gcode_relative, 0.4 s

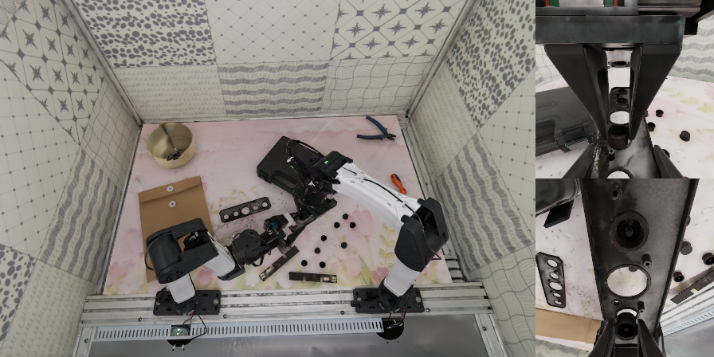R 226 -55 144, -10 22 -97, -82 -58 -5, 20. L 205 -31 127, 57 -82 -8, -82 -56 -5, 49. Camera -139 38 977, 51 2 -86, -1 -100 -2

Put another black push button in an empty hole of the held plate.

T1 G91 G1 X3.2 Y-1.9 Z-0.7 A-0.9 B-1.1 C0.0 S15.7
T2 G91 G1 X-0.6 Y-0.5 Z-0.6 A0.0 B0.0 C0.0 S24.9
